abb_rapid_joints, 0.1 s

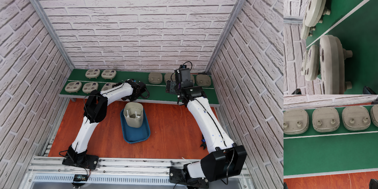R joints 20 84 84 -43 15 13, 405 -205 289, 74 0 -67, 0 -100 0, 91. L joints -33 135 114 -76 -66 -17, 449 186 137, 46 79 -41, -8 -42 -90, 66. Camera -106 -87 877, 58 10 -80, 14 -99 -2
T_ROB_R: MoveAbsJ [20.4,83.7,84.0,-43.2,15.1,13.0], vmax, fine, tool0;
T_ROB_R: g_MoveTo 91.1;
T_ROB_L: MoveAbsJ [-33.4,135.1,113.6,-75.6,-66.1,-17.1], vmax, fine, tool0;
T_ROB_L: g_MoveTo 66.1;

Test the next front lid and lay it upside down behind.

T_ROB_R: MoveAbsJ [20.4,84.1,84.2,-43.1,15.1,12.9], vmax, fine, tool0;
T_ROB_R: g_MoveTo 92.1;
T_ROB_L: MoveAbsJ [-33.5,134.7,113.6,-75.6,-65.9,-16.8], vmax, fine, tool0;
T_ROB_L: g_MoveTo 67.1;
